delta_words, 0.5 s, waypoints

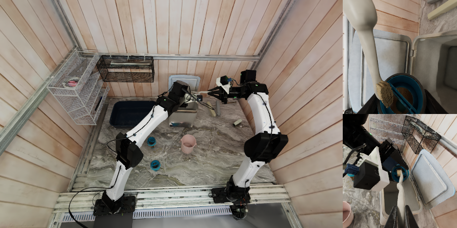R 223 507 550, -90 31 31, 23 -27 94, 9. L 94 568 591, 36 47 81, 9 84 -54, 56. Camera 865, 2 79 62, 100 -3 0

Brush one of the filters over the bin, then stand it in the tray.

R down 1 near 1 tipaway 3 ccw 1 tipright 1 close 9 L right 33 up 27 near 14 tipaway 5 cw 1 tipright 4 close 41
